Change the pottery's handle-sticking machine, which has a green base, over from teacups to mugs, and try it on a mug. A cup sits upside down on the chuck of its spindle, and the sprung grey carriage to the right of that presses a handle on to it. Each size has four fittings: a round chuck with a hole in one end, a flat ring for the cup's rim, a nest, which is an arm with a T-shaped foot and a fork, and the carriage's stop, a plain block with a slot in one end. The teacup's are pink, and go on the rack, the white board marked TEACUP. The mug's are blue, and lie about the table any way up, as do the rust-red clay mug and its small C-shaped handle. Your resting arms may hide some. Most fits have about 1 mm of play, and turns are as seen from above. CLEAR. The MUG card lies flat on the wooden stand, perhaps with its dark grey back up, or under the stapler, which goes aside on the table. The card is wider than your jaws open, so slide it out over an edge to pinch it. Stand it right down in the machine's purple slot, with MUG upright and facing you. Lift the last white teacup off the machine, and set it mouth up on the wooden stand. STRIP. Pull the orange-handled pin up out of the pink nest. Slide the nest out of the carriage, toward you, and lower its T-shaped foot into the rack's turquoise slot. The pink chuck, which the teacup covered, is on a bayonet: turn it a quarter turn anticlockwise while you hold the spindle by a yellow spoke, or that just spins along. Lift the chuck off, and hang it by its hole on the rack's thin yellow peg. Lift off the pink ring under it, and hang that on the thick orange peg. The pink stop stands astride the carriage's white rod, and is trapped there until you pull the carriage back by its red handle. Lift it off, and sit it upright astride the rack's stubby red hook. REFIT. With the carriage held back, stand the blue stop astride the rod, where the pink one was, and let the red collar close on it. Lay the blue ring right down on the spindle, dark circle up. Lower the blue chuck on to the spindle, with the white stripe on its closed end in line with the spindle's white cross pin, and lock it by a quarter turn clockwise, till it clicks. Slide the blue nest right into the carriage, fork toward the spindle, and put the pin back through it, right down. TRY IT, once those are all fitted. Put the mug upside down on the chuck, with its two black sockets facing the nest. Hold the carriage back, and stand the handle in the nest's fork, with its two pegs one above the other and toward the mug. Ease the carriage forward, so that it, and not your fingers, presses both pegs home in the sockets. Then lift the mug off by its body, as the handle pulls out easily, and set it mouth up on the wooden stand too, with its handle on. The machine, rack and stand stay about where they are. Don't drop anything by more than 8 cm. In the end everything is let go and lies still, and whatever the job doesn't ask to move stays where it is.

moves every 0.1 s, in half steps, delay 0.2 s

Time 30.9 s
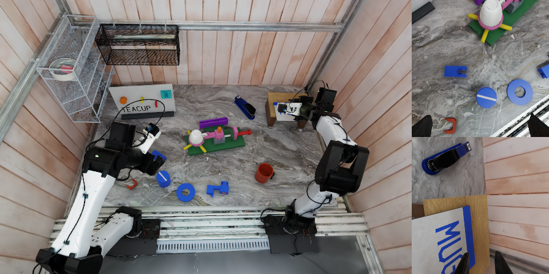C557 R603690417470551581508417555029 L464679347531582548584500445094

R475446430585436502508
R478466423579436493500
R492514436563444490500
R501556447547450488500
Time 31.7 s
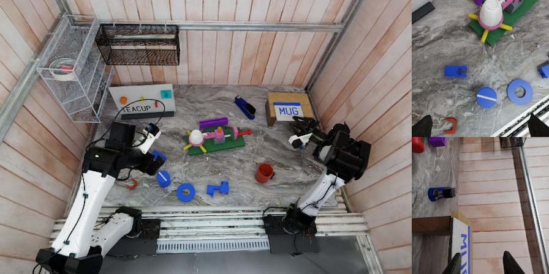C557 R605701401430503572504400507044 L464679347531582548584500445094

R504520509509492496500
R501506504506496498500
R501498502
hold
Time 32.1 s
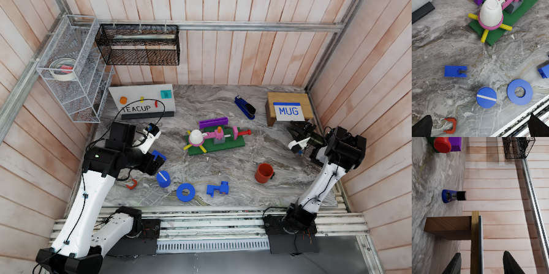C557 R606709403424500565500400500044 L464679347531582548584500445094

R502502503
R502506503495502503500
R502508503495504503500
R502506503
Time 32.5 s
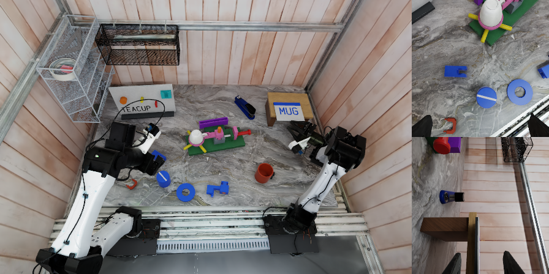C557 R606708403424499565500400499044 L464679347531582548584500445094

R502506503
R501504502
R501504502
hold
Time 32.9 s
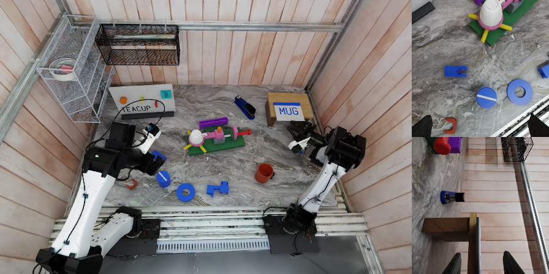C557 R606708403424500565500400500044 L464679347531582548584500445094

hold
hold
hold
hold
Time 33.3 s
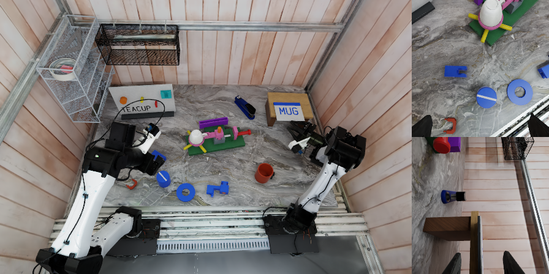C557 R606709403424500565501400501044 L464679347531582548584500445094

R484504508
R470506517502496499500
R463508527
R454506532
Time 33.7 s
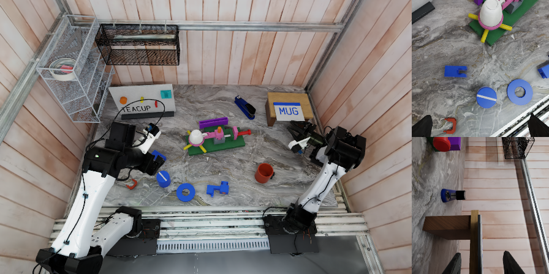C557 R606709403425500566501400501044 L464679347531582548584500445094

R467502529
R475496528
R483498525
R482498524
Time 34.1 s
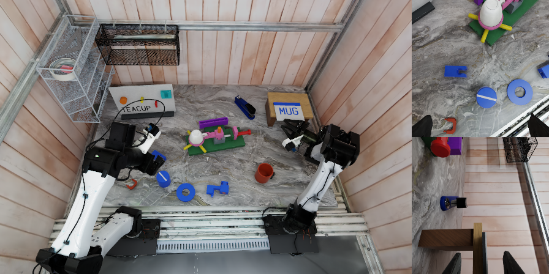C557 R599710407424500565501400501044 L464679347531582548584500445094

R485498517
R487498516
R487496516
R485496517
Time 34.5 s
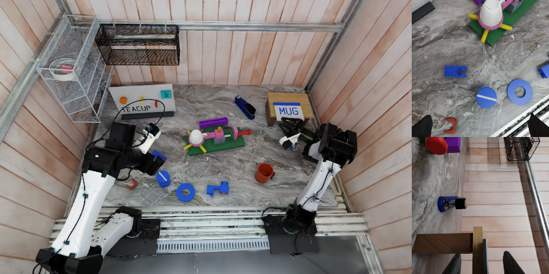C557 R597710409424500565501400502044 L464679347531582548584500445094

R482496517
R484498515
R489498512
R492496510
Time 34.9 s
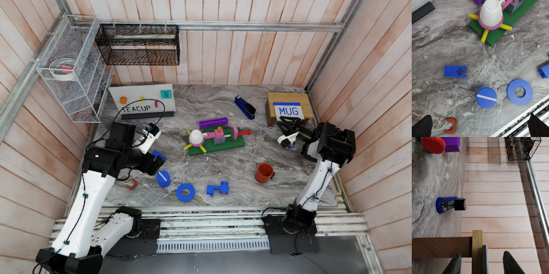C557 R596710411424500565501400502044 L464679347531582548584500445094

R496496508
R496496508
R494494506
R494496506
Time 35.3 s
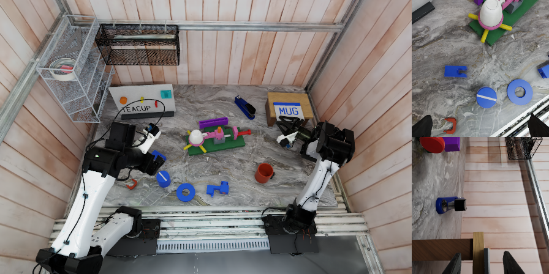C557 R595711411424501566501400502044 L464679347531582548584500445094

R495496503
R497498502
hold
hold
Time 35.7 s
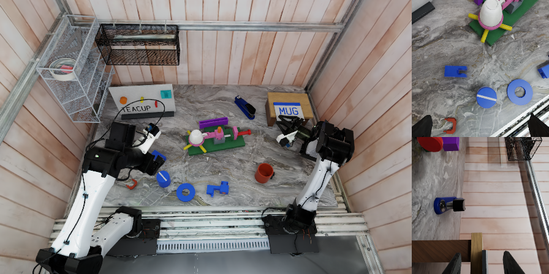C557 R595710412424500565501400501044 L464679347531582548584500445094

R500498500500500500460
R500500500500500500460
R499500498500500500477
R499504498497500502495
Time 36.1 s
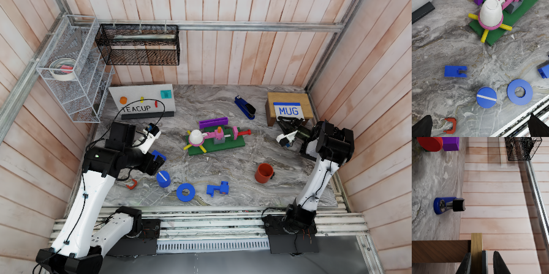C557 R595709412424500565500400499005 L464679347531582548584500445094

R499504498
R499504498
R499504498
R499504498
R499504498
R499504498
R499504498
R499504498
R499504498
R499504498
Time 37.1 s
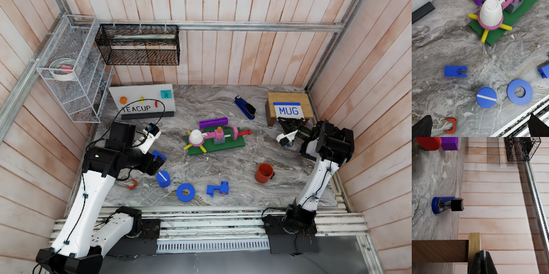C557 R595709412424500565500400500005 L464679347531582548584500445094

R499504498
R499504498
hold
hold
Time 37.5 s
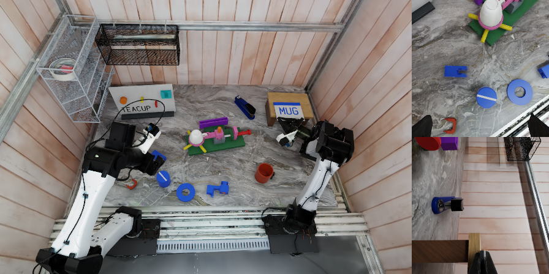C557 R595709412424500565500400500005 L464679347531582548584500445094

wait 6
R499490498492500503496 L516482532506486480500
R500476500486500504496 L534466566510472460500
R498444501489500505496 L552452600510462438488
R494414502492500503496 L566446622508456425488
R464408507495494503496 L576444637501456411482
R437406513501488502496 L580440646499454400488
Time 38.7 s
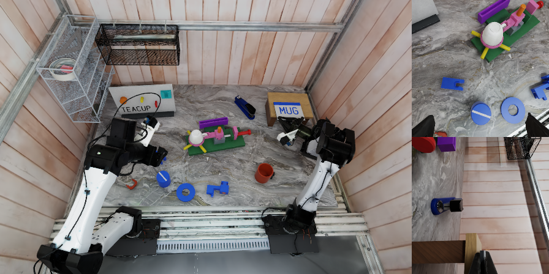C557 R595708412424502565502400505005 L468675355537575555589488455086

R397406515507480500496 L584436646493458392481
R374402516512474500496 L585432643492462386487
R361392510515472497496 L582432633484470381480
R356384504518472498496 L580434622480478379486
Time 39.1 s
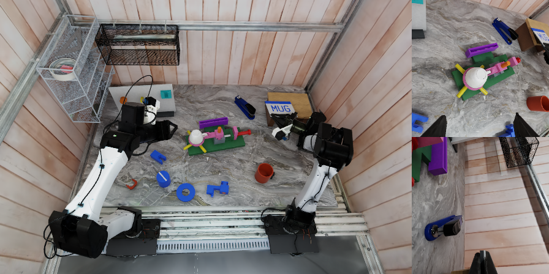C557 R579702413417505556507402519005 L479671380554556562580443482060

R359378492519474500496 L575444604474488383492
R363376485520474501496 L569454591471494390500
R365376474520476501496 L558470570471500404500
R365374466521476503496 L548484555471506416500
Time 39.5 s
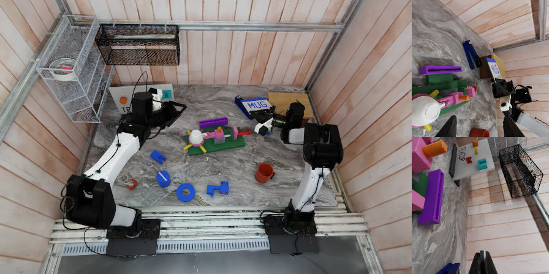C557 R553696411408506538504403526005 L489670399570534563541409503046

R368370455522476505496 L536492534477508439500
R369366447523474506496 L527498523482508454500
R386368443526476507496 L517490511491506472500
R402370442527480508496 L509486503498504482500
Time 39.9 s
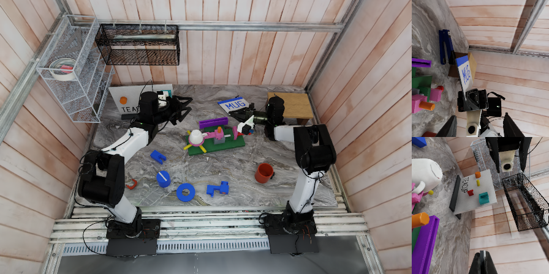C557 R529689402403507521500405531005 L494673407578520559510402520046

R430378452530486509496 L504488499502502489500
R450382464531490511496 L503492501503502493500
R475392483532496512496 L502496499
R492400496534500511496
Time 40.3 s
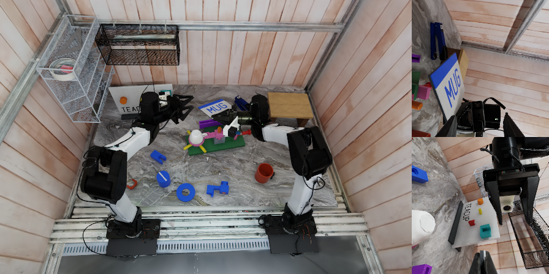C557 R514684394401507509496406533005 L495672407579516559504402521046

R504404502534502511496
R505404504535502513496
R505402504537502512496 L501504502
R505400504537502512496 L499504503
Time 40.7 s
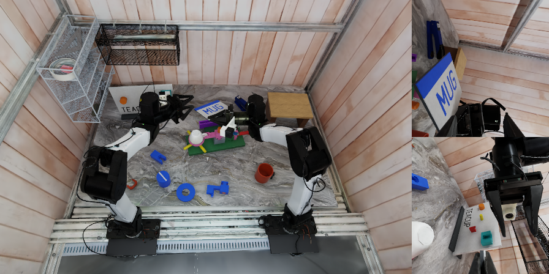C557 R512684392401508507495406534005 L495671407580514558502402520046

R506408501534502511496
R504434499527502508496
R503470501516502506496
hold
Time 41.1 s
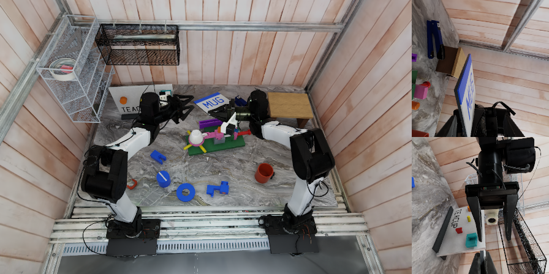C557 R512673392400503508499403523005 L495671407580514558502402520046

R501514504
R499518503
R499520503493500497496
R499520503493500497496
